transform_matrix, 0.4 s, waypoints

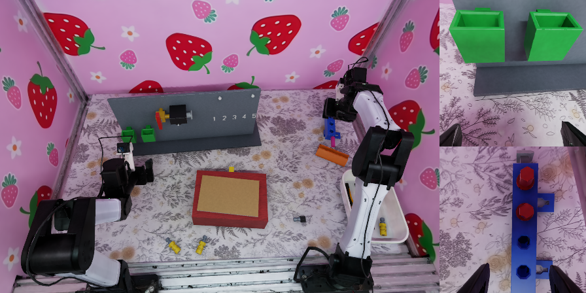R 546 -430 85, 42 -9 -90, -23 -97 -1, 60. L 384 297 63, 86 -5 -51, -3 -100 4, 93. Camera -90 42 874, 55 -4 -84, -5 -100 1
right matrix: 0.878 -0.229 0.421 0.546 -0.211 -0.973 -0.091 -0.430 0.430 -0.009 -0.903 0.085; gripper: 0.060
left matrix: 0.514 -0.033 0.857 0.384 0.021 -0.998 -0.051 0.297 0.858 0.044 -0.512 0.063; gripper: 0.093

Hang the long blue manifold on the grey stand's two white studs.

right matrix: 0.880 -0.226 0.418 0.548 -0.205 -0.974 -0.095 -0.434 0.429 -0.002 -0.903 0.084
